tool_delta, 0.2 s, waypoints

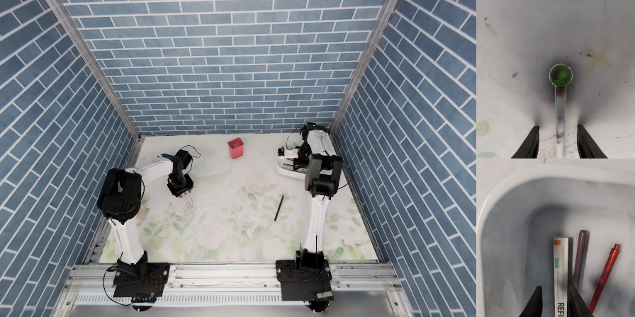R 263 836 602, -19 98 2, 17 1 99, 25. L -285 867 473, 0 100 -1, 81 1 58, 41. Camera 882, -2 79 62, 100 3 0

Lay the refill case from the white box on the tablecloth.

R497501514501501500501 L500500500500500500499
